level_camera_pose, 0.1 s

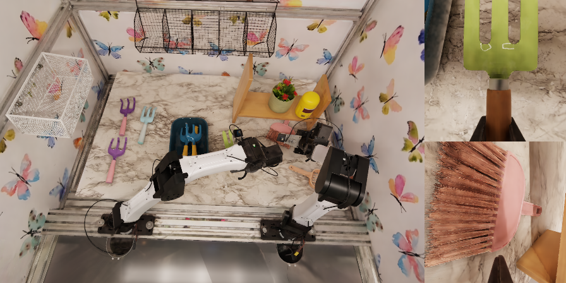R 393 876 500, -5 72 69, 19 -67 72, 0. L 116 805 356, -10 89 45, 98 1 20, 23. Camera 914, 2 88 48, 100 -2 0
R598719375495572569519433572000 L529701339490589545598501520023

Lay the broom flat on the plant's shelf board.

R600716381501567574516427566000 L529701339489589545598502520016
